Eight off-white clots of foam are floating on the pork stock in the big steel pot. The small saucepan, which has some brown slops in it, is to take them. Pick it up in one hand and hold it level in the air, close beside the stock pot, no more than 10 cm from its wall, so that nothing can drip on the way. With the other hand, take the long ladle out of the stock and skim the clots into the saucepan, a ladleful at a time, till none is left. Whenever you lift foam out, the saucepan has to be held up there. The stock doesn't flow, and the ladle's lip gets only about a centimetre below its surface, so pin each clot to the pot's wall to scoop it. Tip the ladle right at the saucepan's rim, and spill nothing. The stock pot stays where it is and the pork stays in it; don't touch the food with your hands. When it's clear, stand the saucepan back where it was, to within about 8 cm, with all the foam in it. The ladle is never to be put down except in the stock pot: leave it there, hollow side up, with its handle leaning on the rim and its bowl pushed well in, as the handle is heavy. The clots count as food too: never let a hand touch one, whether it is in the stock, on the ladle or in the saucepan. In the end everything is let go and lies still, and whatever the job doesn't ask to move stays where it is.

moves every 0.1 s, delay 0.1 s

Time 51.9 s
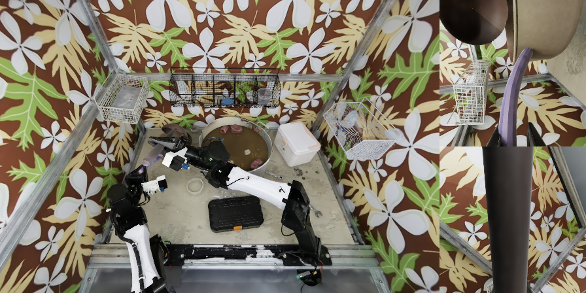C552 R445595336413452509544430556013 L418658352500513599491599487024

R527442545477503517490
R545442547478504515490
R557451545478504512490
R565467538478502505490
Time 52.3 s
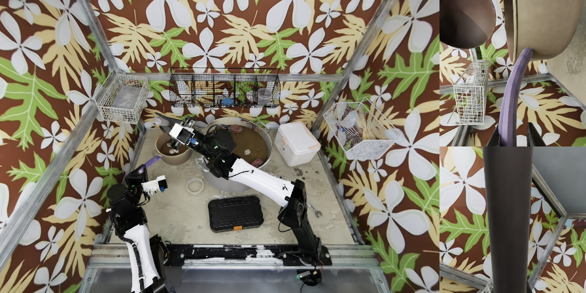C552 R453579346421442521555449566013 L418658352500513599491599487024

R575468528479500502490
R586465517481499503490
R591461511484498505490
R590468507486497506490
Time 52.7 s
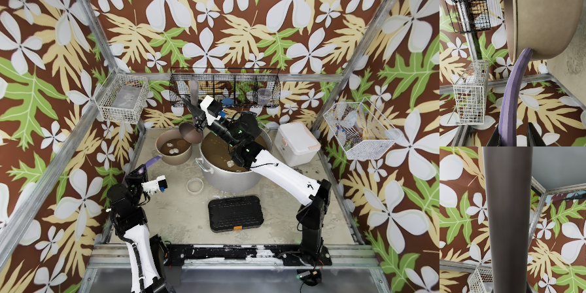C552 R475573358423448537559465573013 L418658352500513599491599487024

R585479507486495506490
R578499509486494504490
R572514511486494503490
R565530517486497501490
